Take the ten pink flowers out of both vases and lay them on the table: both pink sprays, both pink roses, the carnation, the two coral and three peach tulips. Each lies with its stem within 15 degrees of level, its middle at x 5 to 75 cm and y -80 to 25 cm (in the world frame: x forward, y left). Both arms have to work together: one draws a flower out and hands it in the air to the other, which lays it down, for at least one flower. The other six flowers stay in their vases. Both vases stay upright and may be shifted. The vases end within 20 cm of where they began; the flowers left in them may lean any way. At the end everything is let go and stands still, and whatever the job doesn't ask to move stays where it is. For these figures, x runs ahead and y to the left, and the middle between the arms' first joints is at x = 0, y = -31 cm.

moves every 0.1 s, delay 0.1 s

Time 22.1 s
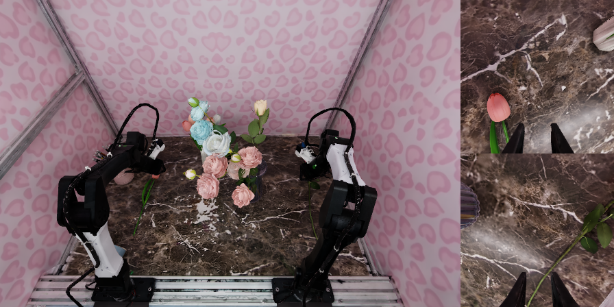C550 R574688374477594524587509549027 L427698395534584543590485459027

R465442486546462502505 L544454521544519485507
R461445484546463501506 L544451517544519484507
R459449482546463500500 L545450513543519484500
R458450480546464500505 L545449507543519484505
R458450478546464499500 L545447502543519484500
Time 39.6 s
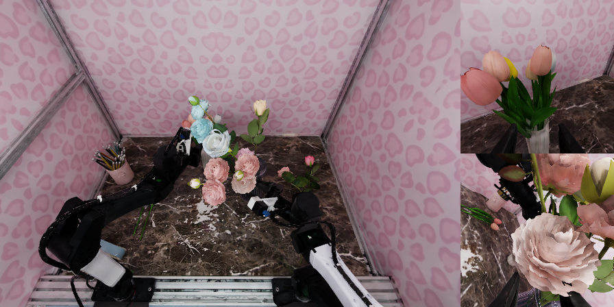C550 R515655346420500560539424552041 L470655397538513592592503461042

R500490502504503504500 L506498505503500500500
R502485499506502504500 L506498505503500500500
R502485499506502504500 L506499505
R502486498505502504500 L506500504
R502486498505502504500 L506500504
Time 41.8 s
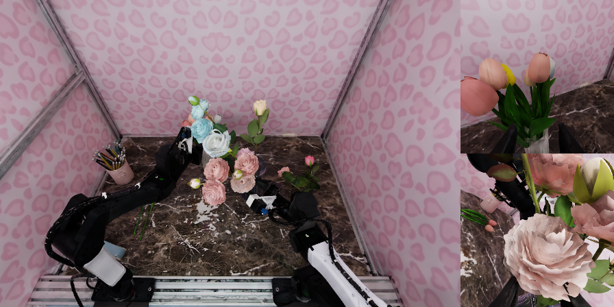C550 R515653347422496562542424549041 L471654398538510592592504461042

hold
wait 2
R502497494495492507500
R505493488489485514500
R517490486482478518493
R524486482479473520493
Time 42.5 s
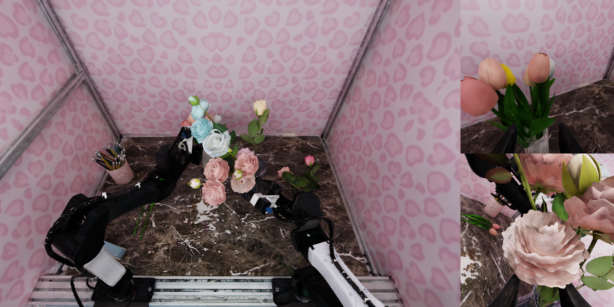C550 R519652346419494558546432558039 L471654398539510592592504461042

R528487489480475515493
R527489493482478509500
R517491498490486505500
R511488503497495502500
R502488501502497501500
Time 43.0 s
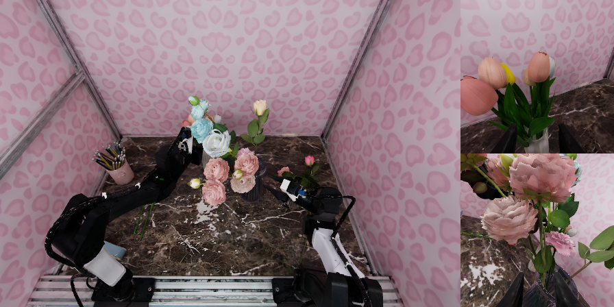C550 R531652349412493546545456578032 L471654398538510592592504461042

R501491501
R500492501
R500493501
R501493501
R501493502
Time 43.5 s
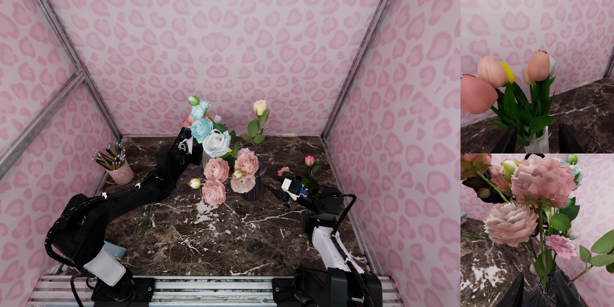C550 R531651348411492545544456578032 L471654398538510592592504461042

R501494502
R501497502
hold
hold
hold
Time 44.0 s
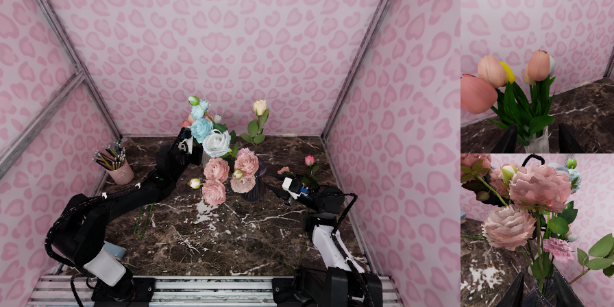C550 R531650349411491545543455578032 L471654398538510592592504461042

R500500500 L501514507494502503495
R499500500 L503529514488503505495
L507531527485503506491
L511528538484503506494
R493498509503503501500 L510517540490502503500
R487495518507506503500 L509509535496501500500
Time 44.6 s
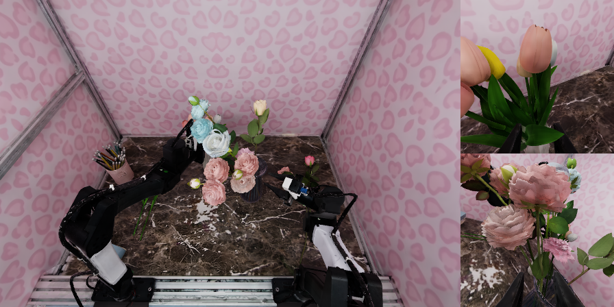C550 R531650349411491545544455578032 L475661407539524589591505459033

R476500527504507503500 L507508528
R470505532500508502500 L506507524
R471502527500507501500 L504504522
R475501523499506499500 L503502520
R485500515500505499500 L501501517
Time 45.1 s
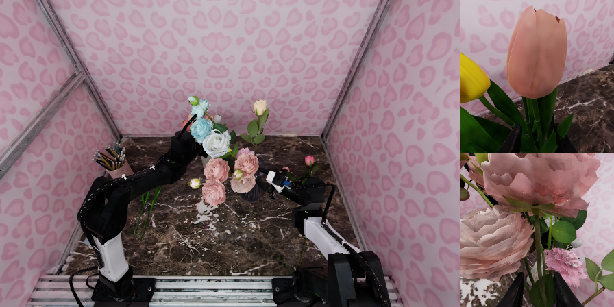C550 R518651356411489545545456578032 L478664414540525588591504458033

R490499509500503499500 L500501513
R498498503502501500500 L501497510502499499500
R501496499503499501500 L503491508505499498500
R502495499504499501467 L503492508505499498467
R500495498503499501467 L502492508505499498467
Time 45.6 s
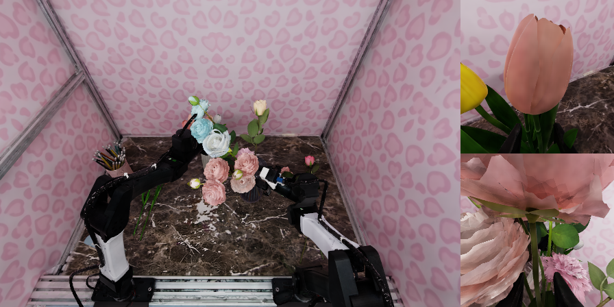C550 R516650358412489545545455577012 L479663415540524589591504458013

R500497498502499500487 L501494508504499498487
R499501498500499500495 L501495508503499499500
R499501498500499500495 L501496508503499499500
R499501498 L501496508503499499500
R499501498 L501495507503500499499
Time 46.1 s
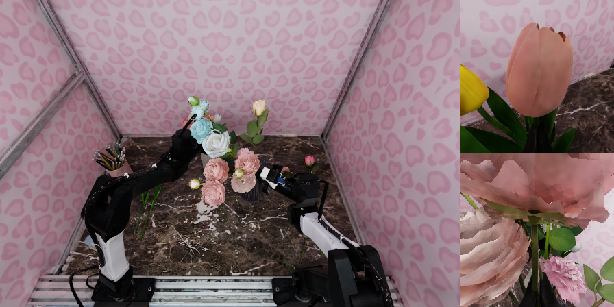C550 R516649358412488546546454576004 L479663416539523589591504459001

L501495505
R498497497497500499496 L499484501501502497499
R497493495495501499496 L498472497500505495499
R498482491493502498496 L497467497502504495499
R497472488492502498496 L494466496503503496499
